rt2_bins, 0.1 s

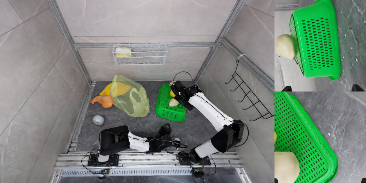R 323 -272 228, 40 -48 -78, -76 -65 1, 90. L 179 -132 105, 77 -52 -37, -30 22 -93, 68. Camera -123 76 883, 64 0 -77, -1 -100 0

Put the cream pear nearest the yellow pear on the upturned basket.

0 125 124 129 128 128 128 10 128 128 128 128 128 128 69
